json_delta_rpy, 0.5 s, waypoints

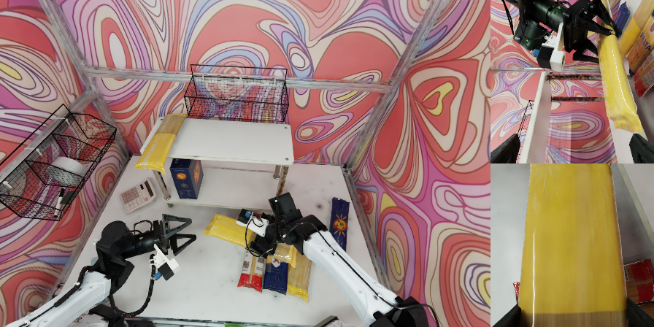R 255 -89 166, 20 58 -79, 95 -32 1, 76. L 235 103 235, 36 -93 0, -1 0 -100, 93. Camera -61 -64 861, 68 2 -74, 5 -100 2

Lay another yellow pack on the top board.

{"right": {"position": {"x": -4.0, "y": -7.1, "z": 44.0}, "rotation": {"roll": 3.8, "pitch": -4.5, "yaw": 26.9}, "grip": 0.38}, "left": {"position": {"x": -17.9, "y": -23.3, "z": -24.0}, "rotation": {"roll": 0.2, "pitch": 0.9, "yaw": -10.9}, "grip": 1.00}}
